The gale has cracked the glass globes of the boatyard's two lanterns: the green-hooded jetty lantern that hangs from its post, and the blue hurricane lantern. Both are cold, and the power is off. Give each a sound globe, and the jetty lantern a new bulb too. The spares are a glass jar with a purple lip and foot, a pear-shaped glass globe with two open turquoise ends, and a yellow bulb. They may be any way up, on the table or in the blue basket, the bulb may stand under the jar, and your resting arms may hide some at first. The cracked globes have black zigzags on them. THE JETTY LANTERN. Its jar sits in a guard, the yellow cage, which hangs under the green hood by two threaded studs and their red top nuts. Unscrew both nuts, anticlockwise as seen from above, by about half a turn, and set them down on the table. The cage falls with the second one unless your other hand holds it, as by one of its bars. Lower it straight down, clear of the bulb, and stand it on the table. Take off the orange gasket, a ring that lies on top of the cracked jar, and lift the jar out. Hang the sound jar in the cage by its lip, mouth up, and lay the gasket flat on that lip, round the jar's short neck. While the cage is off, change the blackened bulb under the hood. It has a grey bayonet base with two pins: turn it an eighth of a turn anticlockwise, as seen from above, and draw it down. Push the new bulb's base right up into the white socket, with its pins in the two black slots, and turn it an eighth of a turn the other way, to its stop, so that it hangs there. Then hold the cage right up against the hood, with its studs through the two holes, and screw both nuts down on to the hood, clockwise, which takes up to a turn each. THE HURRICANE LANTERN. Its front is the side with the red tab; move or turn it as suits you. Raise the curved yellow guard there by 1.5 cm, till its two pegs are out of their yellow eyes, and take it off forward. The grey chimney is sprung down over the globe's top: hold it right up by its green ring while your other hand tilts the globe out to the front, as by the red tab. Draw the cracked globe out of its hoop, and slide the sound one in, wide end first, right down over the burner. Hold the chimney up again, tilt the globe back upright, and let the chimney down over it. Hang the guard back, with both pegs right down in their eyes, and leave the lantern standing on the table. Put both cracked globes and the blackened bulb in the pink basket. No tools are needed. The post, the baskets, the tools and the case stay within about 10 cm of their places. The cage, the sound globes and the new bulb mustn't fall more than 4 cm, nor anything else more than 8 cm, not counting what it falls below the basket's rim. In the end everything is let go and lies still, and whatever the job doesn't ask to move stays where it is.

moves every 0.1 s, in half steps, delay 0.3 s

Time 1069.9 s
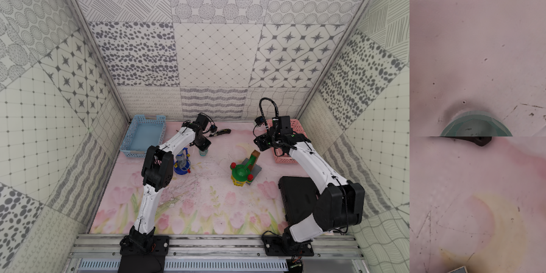C550 R570666387467575557587500549021 L507701399521592532567510426034

R444450457520484515500 L503444464527500516500
R451450463522486515500 L506438476532500511500
R455456462520486515500 L493440481534498510500
R448462449520482515495 L484446469535496514500
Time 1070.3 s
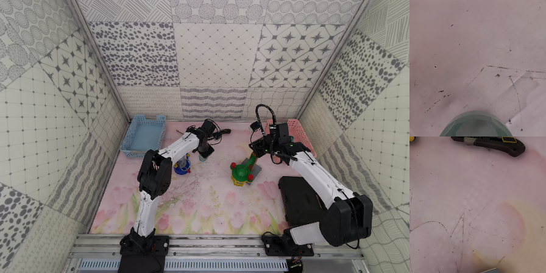C550 R562664379458569559582502557014 L507699387511593534562521424034

R444458444520480515495 L488440468537498515500
R445456438523480517495 L491438463541500514500
R443458430523478519500 L484440463541500514500
R443464424522476521500 L476442461541500516500
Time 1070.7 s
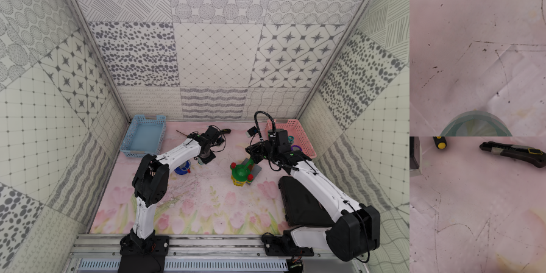C550 R557664372451565558578503563009 L505696380502591542558533425034

R458462447519482518500 L481446482537498509500
R473462476516490514500 L480448476540500512500
R484462496513496511500 L478452471543500514500
R487468499510498508500 L481456474538500513500
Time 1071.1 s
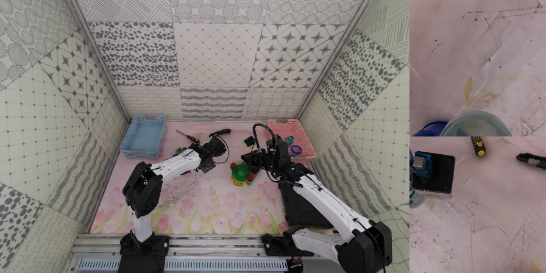C550 R550663360440558556570503571004 L503693371495585552550547427034

R489472497508498508500 L482452480543502514500
R491472496508498506500 L481452488549500512500
R493474498508498506500 L482458492542500510500
R495480497507498504500 L481458499545502513500
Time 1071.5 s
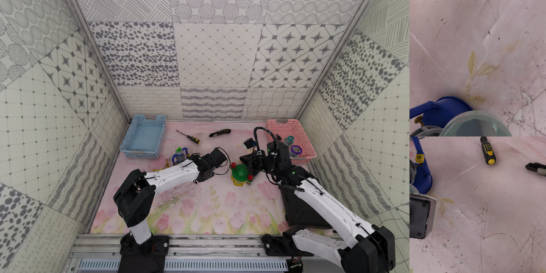C550 R549662360439555557569503572004 L500691364489578562542560432034

R496488499 L480458509547500515500
L482460511540500512500
L486462510534500510500
R502504500 L490460509530500505500
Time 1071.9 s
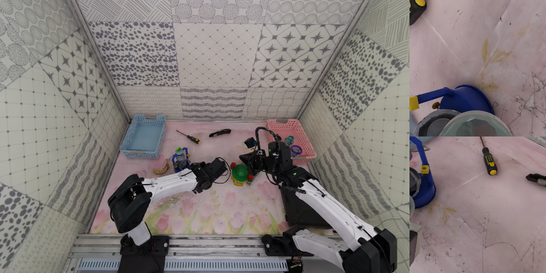C550 R548659359437551558569502573004 L497691361483567572533573440034

R502504500 L488466503526500506500
R502504500 L487470499524502506500
L487472499524502506500
L487472497522502507500
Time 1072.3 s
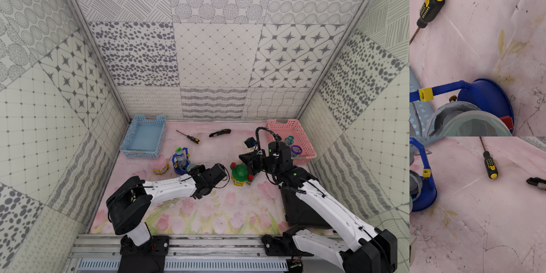C550 R548658359436551558569502573004 L495691360480560578526580445034

L492468502521500503500
L497464505520498497500
L498464507517498496500
L498466507515498494500
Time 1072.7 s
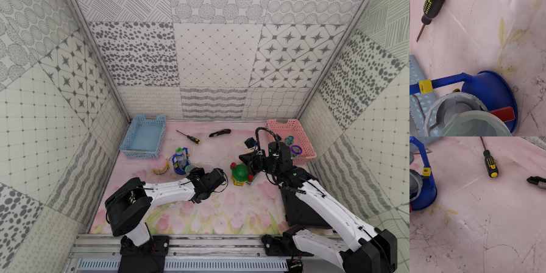C550 R548659359437551558569503573004 L493692359478556580519583447034

L497468505515498494500
L497468505515498494500
L497472505513498495500
L499482504510498498500
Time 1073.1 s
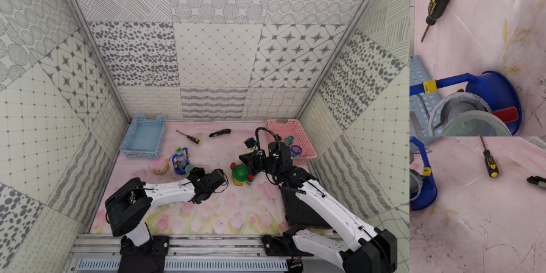C550 R548659359437551558568503573004 L493691359479554581519584449034

L500494502
hold
hold
L500504500
